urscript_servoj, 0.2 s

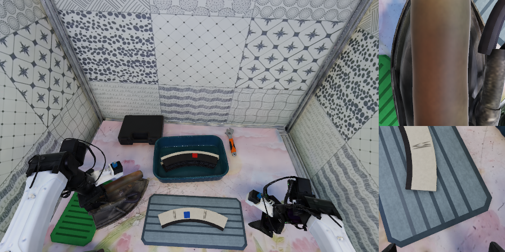R joints -9 58 41 -63 -37 -73, 187 -229 119, 22 57 -79, 93 -38 -1, 79. L joints 11 70 71 -84 11 62, 207 315 187, 14 -19 -97, -78 -63 1, 33. Camera -55 14 820, 69 1 -72, 4 -100 2
servoj([-0.1585, 1.0093, 0.7237, -1.0968, -0.6383, -1.2786]) # right
rq_move(40) # right
servoj([0.1989, 1.2151, 1.2311, -1.4605, 0.1932, 1.0805]) # left
rq_move(165) # left

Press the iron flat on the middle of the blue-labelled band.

servoj([-0.0204, 1.2655, 1.2365, -1.5050, 0.1834, 1.0407]) # left
rq_move(255) # left
